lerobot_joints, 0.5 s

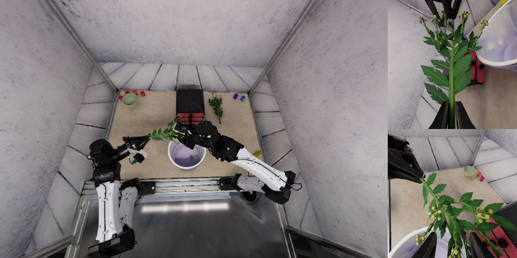R joints 54 77 78 -30 -7 -14, 236 42 327, 44 77 -46, 90 -41 16, 40. L joints 14 40 37 -21 67 82, 226 205 285, 58 -80 -15, -47 -18 -86, 7. Camera 3 18 900, 40 -8 -91, -5 -100 6
{"right_j1.pos": 54.2, "right_j2.pos": 77.1, "right_j3.pos": 77.8, "right_j4.pos": -29.8, "right_j5.pos": -6.9, "right_j6.pos": -13.6, "right_grip.pos": 46, "left_j1.pos": 14.2, "left_j2.pos": 39.7, "left_j3.pos": 37.4, "left_j4.pos": -21.3, "left_j5.pos": 67.1, "left_j6.pos": 82.0, "left_grip.pos": 8}

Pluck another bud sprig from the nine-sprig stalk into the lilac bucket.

{"right_j1.pos": 54.3, "right_j2.pos": 77.4, "right_j3.pos": 78.5, "right_j4.pos": -30.5, "right_j5.pos": -6.6, "right_j6.pos": -13.8, "right_grip.pos": 9, "left_j1.pos": 14.2, "left_j2.pos": 39.7, "left_j3.pos": 37.4, "left_j4.pos": -21.3, "left_j5.pos": 67.1, "left_j6.pos": 82.0, "left_grip.pos": 0}
